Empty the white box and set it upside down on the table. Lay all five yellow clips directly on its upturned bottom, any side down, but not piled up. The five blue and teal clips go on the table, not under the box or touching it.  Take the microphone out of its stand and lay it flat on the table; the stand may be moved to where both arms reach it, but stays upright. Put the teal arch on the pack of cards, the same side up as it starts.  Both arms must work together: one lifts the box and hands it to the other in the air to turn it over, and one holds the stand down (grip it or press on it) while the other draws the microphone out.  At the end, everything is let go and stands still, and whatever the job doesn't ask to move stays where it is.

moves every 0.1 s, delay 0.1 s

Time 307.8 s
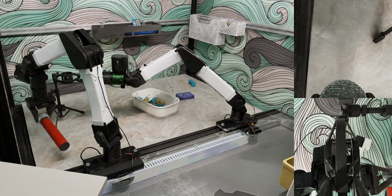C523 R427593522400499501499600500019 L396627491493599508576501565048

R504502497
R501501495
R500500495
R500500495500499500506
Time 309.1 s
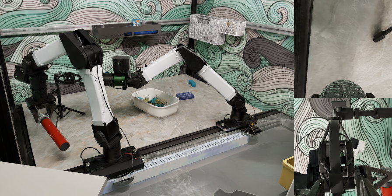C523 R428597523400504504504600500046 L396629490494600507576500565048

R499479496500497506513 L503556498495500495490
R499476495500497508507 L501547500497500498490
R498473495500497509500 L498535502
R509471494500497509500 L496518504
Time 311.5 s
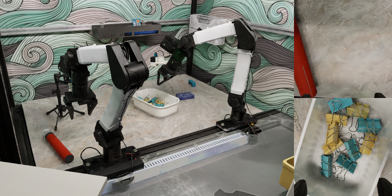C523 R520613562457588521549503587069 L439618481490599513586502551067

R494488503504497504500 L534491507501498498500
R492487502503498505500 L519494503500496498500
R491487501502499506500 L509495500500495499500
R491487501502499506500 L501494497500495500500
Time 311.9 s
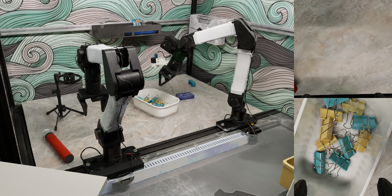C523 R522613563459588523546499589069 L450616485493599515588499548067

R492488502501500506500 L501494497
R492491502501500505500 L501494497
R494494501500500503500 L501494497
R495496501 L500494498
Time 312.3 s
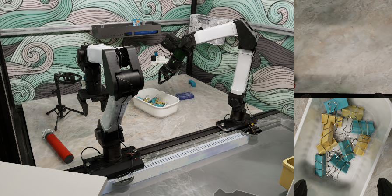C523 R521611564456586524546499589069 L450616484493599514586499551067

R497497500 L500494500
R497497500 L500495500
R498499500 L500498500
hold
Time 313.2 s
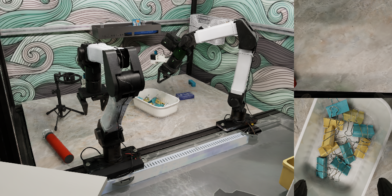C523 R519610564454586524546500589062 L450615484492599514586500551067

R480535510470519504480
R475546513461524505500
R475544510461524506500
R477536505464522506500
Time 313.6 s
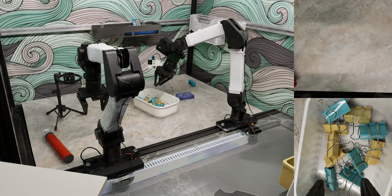C523 R515618568455589512558519579035 L450615484492599514586500551067

R483522498476514506500
R487514495485508505500
R489515493492503503500
R489521494495502500500
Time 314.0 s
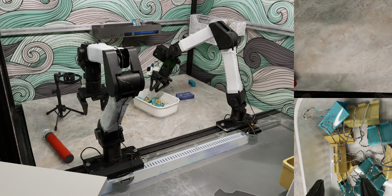C523 R510627571451587497570541559035 L450615484492599514586500551067

R489531493496501498500
R488536491497500497500
R488535492498500498500
R489535493
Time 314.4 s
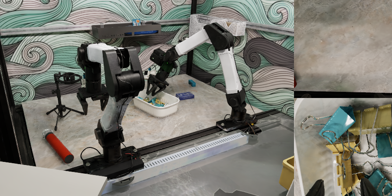C523 R505633570450586494570544557035 L450615484492599515586500551067

R493530495
R497526495499500497500
R502520495499500496500
R504516495499500496500
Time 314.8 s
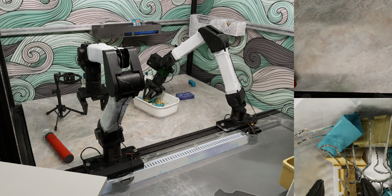C523 R501638570449586494569545557035 L450615484492599515586500551067

R505514495499500496500
R505514495499500496500
R505514494499500496466 L511500512502499499474
R506514494499500496466 L522500524504499499473
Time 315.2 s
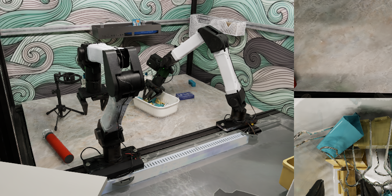C523 R500639570449586494569545557025 L450615484492599515586500551060

R506513495499500496486 L538500542508497497486
R507513495499500496500 L545499553510492496500
R512499496499500496500 L549498562512488496500
R518486497498500497500 L550495568515485496500
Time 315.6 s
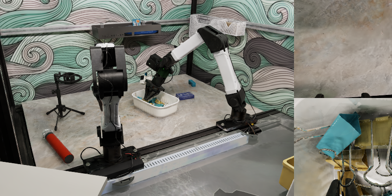C523 R500639570448585494569545557004 L464616495495598518589496545040

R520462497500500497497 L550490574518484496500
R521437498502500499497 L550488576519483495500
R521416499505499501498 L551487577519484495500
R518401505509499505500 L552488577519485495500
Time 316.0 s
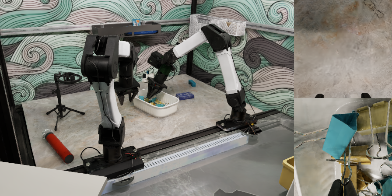C523 R504633567452588494571543556001 L481617514496596528586489549040

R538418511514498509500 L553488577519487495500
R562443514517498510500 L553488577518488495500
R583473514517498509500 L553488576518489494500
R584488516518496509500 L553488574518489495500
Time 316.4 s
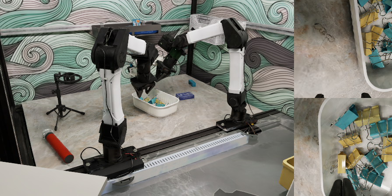C523 R517613570446584503569541560000 L499617536497591540582479553040

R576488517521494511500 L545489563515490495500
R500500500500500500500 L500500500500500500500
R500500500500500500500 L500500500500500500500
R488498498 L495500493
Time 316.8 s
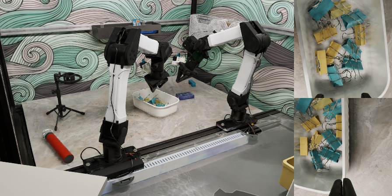C523 R537616573446584511570537561000 L511618548498588548579472554040

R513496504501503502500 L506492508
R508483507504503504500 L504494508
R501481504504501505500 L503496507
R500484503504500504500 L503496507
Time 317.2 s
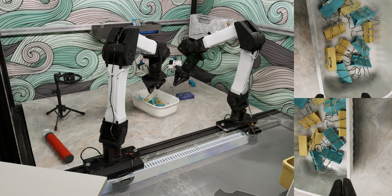C523 R537620572449585509572537559000 L509617547498588547579473554040

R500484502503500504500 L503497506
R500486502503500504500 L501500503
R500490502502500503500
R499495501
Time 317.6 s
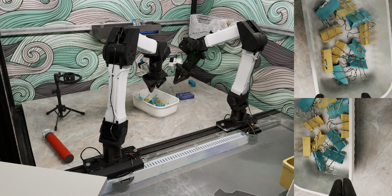C523 R537616572447584511571537560000 L510616548498588548579472554040

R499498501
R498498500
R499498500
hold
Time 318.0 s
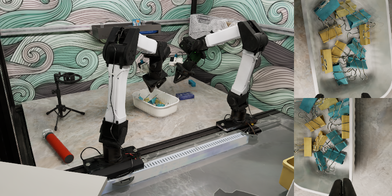C523 R537616573446583511570538560000 L510616549498588548579472554040

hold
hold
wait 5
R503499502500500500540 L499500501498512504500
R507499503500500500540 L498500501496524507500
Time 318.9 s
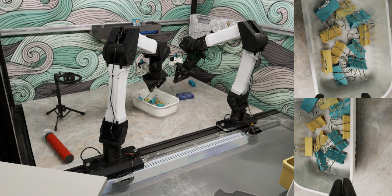C523 R537616573445583511570538561007 L510616549498588548580472554040

R512500504500500499530 L497499502492542512500
R516500504500499499505 L496497502489556516500
R517501503 L495497501487567518500
R518502502 L496499496485573520500
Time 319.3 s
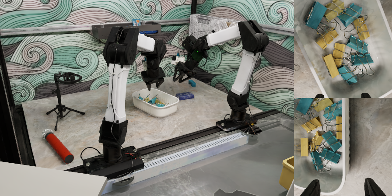C523 R541615575446583512571537560043 L509616551504590543596485523040

R516503499 L497502491483576521500
R515504498 L497502488483577521500
R510505495 L496502485483569518500
R506506494498498499500 L494502483484560515500
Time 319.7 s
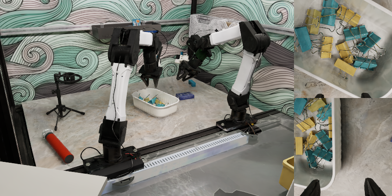C523 R545614578445583514571537561043 L507615555507596527591505458040

R503506492497499499500 L495502482487541509500
R503506493 L496502482490525504500
R503507493497499499500 L497501484493513501500
R502506493 L499499489495507499500
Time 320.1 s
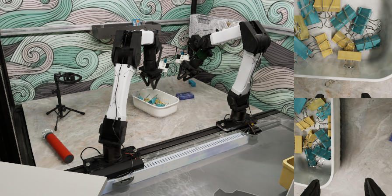C523 R546614577445583513570537561043 L506615553504599516567509426040

R502506494 L500499492496504498500
R503506495 L500499493496502497500
R502505496 L501498494497501497500
R501503498 L501498497
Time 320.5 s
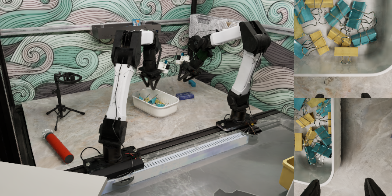C523 R546615576445583511570538561043 L506616551505599512563507423040

L502498499
L502498500
L501498501
hold
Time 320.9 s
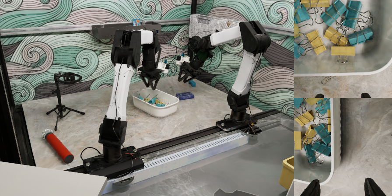C523 R546615576446583511570538561043 L506615551506599511563504422040

hold
L499510501499499501500
L499521501497499501500
L498539502494499501500
L497556502491499502500
L498562501491499502500
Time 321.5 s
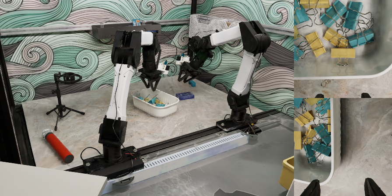C523 R546615576446583511570538561043 L506619551506599509563503423040

L500558502493500501500
L502547502497500500500
L503539504
L502530502
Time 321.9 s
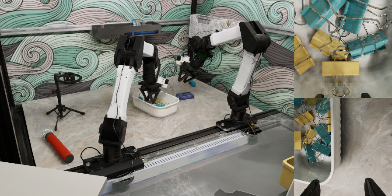C523 R546615576446583511570538561043 L506635551505600502564498423040

L502525502
L501518500
L501514499
L500512496
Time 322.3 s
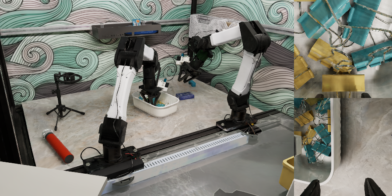C523 R546615576446583511570538561043 L506639553506600504564499423040

L499512495
L499512494497500501460
L499512494497500501460
L499510495497500501482
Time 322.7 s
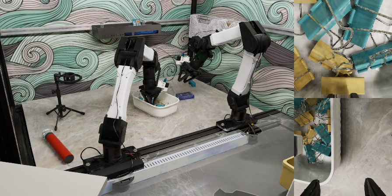C523 R546615576446583511570538561043 L506640553506600504564499423019

L499509495498500501482
L499509496498500501482
L499509496
L499509496
L499493496
L498478496499500501490
L498452497503497499490
L499427500507493497490
L496405501512487495490
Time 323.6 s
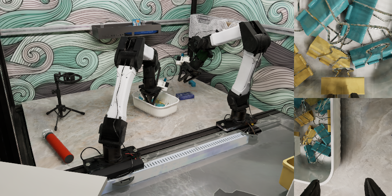C523 R546615576446583511570538561043 L506638552505600502564498423019

L493386501516482494490
R485500496503497497500 L464405495510467496490
R470499491506493494500 L437435487502455498490
R447498485511488489500 L414469480492445500490
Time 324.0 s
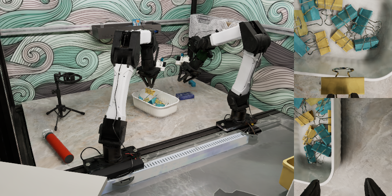C523 R545616575446584510569536563043 L502613553508599514578502437019

R433496486515487486500 L406487477487441501490
R426495489518488485500 L417490477487445501490
R428496490519489484500 L428490478488451501490
R442499494517493485500 L457489485493467502490
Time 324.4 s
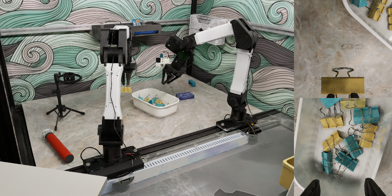C523 R521615566454588510555520581043 L474611549504600504599497490019

R455500496515495485500 L479489492497482502490
R480502502510500488500 L495490494499492502490
R496502506507502491500 L501489497500497502490
R507503506504504494500 L501489499
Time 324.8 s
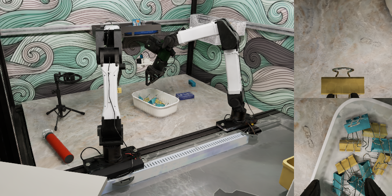C523 R504614562460590516547504588043 L465610546503600499599497511019

R506503505503503495500 L500489499
R504502506502503497500 L500491500
R504502505502503497500 L499494499
R502501504501503498500 L498496499
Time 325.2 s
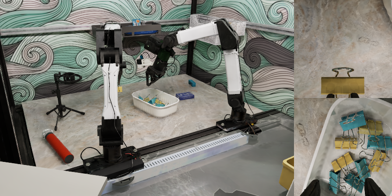C523 R506614563463591519548501588043 L465609546503600499599498512019

R501501503 L499497500
R500500502 L499498500
L500498500
L500498500
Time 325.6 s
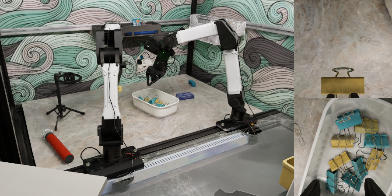C523 R506615564465591520549499587043 L465608546502600499599499513019

L500498500
L500498500
L500498500
L500498500
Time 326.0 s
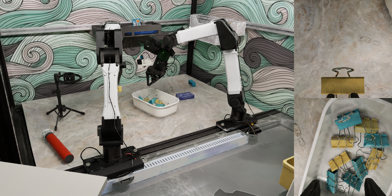C523 R506615564465592521550499587043 L465608546501600499599499513019

L500498500
L500498500
L500498500
hold
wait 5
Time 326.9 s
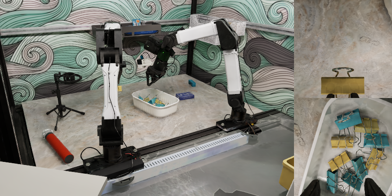C523 R506615564465592521550499587043 L465608546501600500599499513019

hold
R492508505505493502492 L495520498494500500490
R484516511509487503492 L490538497489500499490
R473531519516478506495 L484561495483500499490
R466544524522471507500 L480580495478500499490
R465546524520474507500 L483584489478500499490
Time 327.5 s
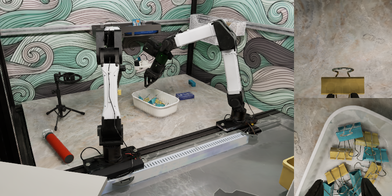C523 R501620566460588523540494592036 L464615545502600492599499512019

R464538523518479509500 L489576483481500499490
R466523518512486509500 L495558484487501499490
R473516513508491508500 L497545490493501499490
R481510509505495505500 L497533496496500500490
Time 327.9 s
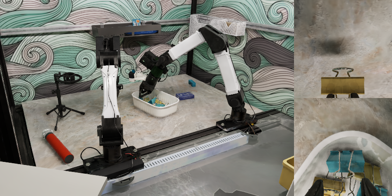C523 R493634572452584527523483596036 L461635540503597475599500513019

R486507506504496504500 L497525496496500500490
R490501504503497503500 L497518498496500500518
R492497503502498503500 L497516496495500500518
R494495503502498503500 L497516494494500500516
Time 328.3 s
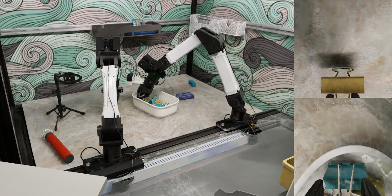C523 R490637574450582527522481596036 L461638540503597477599500512027

R495496502502498503500 L497516494494500500500
R496497502502498502500 L498514494495500499500
R496498501 L498508496497500499500
R498499501 L498498497
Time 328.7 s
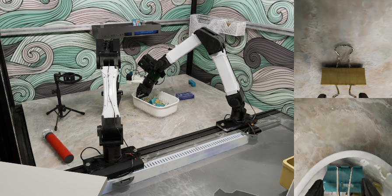C523 R489636574449581528521480596036 L460642539503596473599500512036

L500492499
R500501500500499501464 L501487499
R501501500500500500464 L501483499
R501502499499500500482 L501479500
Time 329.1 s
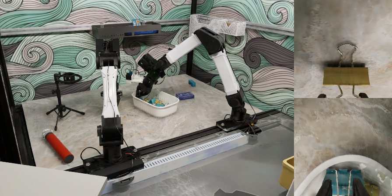C523 R489636575447580528520480596019 L460642539503596472599500512036

R502502499499500499482 L501478500
R511491494499500499482 L501478500
R520481490499501498490 L501478500
R521456489499503499490 L501479500
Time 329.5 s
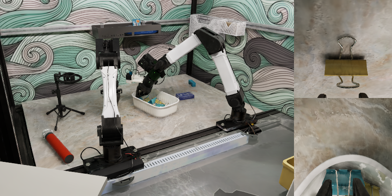C523 R489636574447580528520480596019 L460639539503596471599500512036

R518431490499506500490 L501480500
R513413495499509502490 L501481500
R510403498499512504490 L501481501
R536425497498517505490 L514468506510493504500
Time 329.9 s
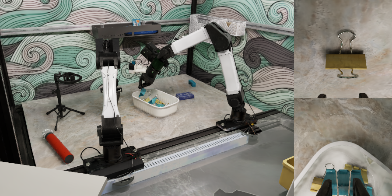C523 R492618573447580529524481595019 L460637539503595470599500512036

R564452496496522504490 L528455511518487508500
R588482496494525503490 L546443519529479512500
R593496501494527504490 L563436527537474515500
R592500506496529507490 L573450533541470516500
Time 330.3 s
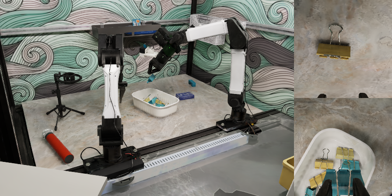C523 R509603572448577536541486590019 L468628541497599483597506521036

R587497505497528509490 L574466536542466516500
R583494505498528511490 L570480537541463515500
R581492506499527511490 L567482539542462514500
R576495505499525510490 L554482537539465512500
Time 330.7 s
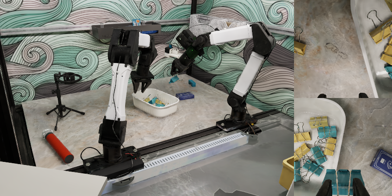C523 R534604573453576545561492578019 L492619547482598512591512541036

R570499502498522508490 L544483536536468510500
R544502498497514505490 L521486525526476506500
R521504495496507502490 L503485516518483504500
R505505494496502500490 L493485510512489502500
